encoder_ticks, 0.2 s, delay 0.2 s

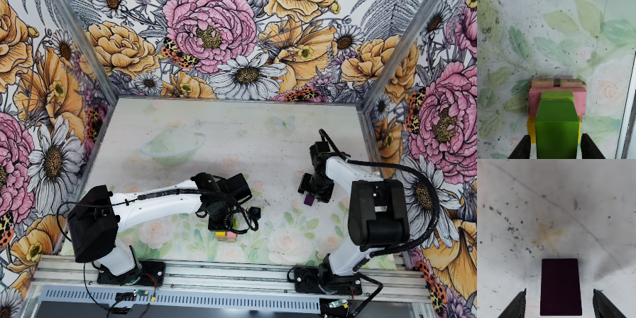R joints 5 98 56 -48 0 26, 280 -279 27, 1 0 -100, -35 -94 0, 59. L joints -60 95 68 -54 5 31, 151 17 89, 0 -16 -99, -100 1 0, 43. Camera -106 -24 897, 52 1 -85, 4 -100 1
2105,3165,2690,1501,2047,2342,59,1370,3131,2818,1430,2102,2395,43

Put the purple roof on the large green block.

2104,3178,2687,1509,2045,2346,59,1371,3141,2820,1423,2102,2396,44
